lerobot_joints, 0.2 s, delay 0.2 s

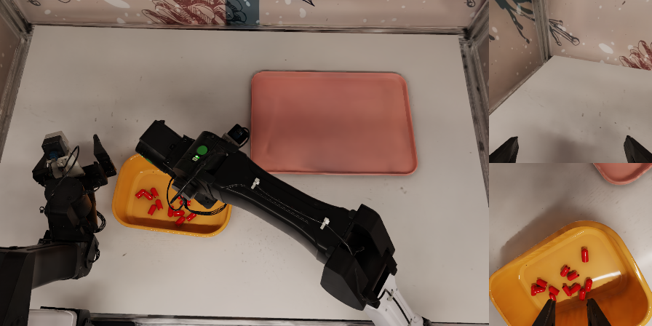R joints 58 126 118 -68 13 95, 292 81 131, 30 7 -95, -61 -76 -25, 25. L joints -2 87 12 61 -20 -6, 359 342 120, 93 31 -22, 32 -95 1, 88. Camera 5 -7 930, 37 1 -93, 2 -100 0
{"right_j1.pos": 58.2, "right_j2.pos": 125.9, "right_j3.pos": 117.9, "right_j4.pos": -68.2, "right_j5.pos": 13.4, "right_j6.pos": 94.7, "right_grip.pos": 29, "left_j1.pos": -2.5, "left_j2.pos": 86.6, "left_j3.pos": 12.5, "left_j4.pos": 60.9, "left_j5.pos": -20.2, "left_j6.pos": -6.2, "left_grip.pos": 100}

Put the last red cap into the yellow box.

{"right_j1.pos": 58.1, "right_j2.pos": 125.9, "right_j3.pos": 118.7, "right_j4.pos": -68.6, "right_j5.pos": 13.0, "right_j6.pos": 94.7, "right_grip.pos": 30, "left_j1.pos": -2.5, "left_j2.pos": 86.6, "left_j3.pos": 12.5, "left_j4.pos": 60.9, "left_j5.pos": -20.2, "left_j6.pos": -6.2, "left_grip.pos": 100}
